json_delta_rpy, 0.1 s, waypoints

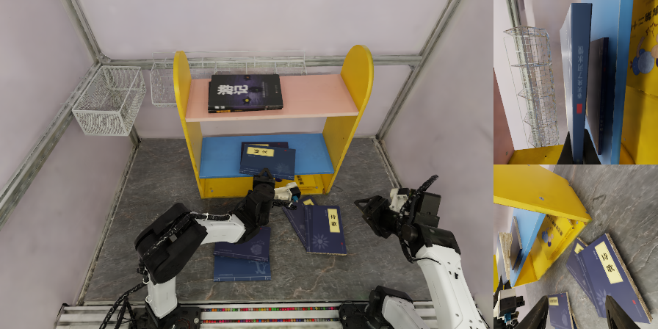R 262 -289 174, 70 34 -63, -39 -55 -74, 56. L 398 0 191, 98 -18 -11, -11 4 -99, 6. Camera -134 71 872, 64 -1 -77, -2 -100 0

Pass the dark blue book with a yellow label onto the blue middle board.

{"right": {"position": {"x": 0.2, "y": 0.2, "z": -0.3}, "rotation": {"roll": 0.4, "pitch": 0.0, "yaw": 0.1}, "grip": 0.61}, "left": {"position": {"x": 72.6, "y": -4.8, "z": -13.4}, "rotation": {"roll": 2.1, "pitch": 4.9, "yaw": 10.1}, "grip": 0.00}}
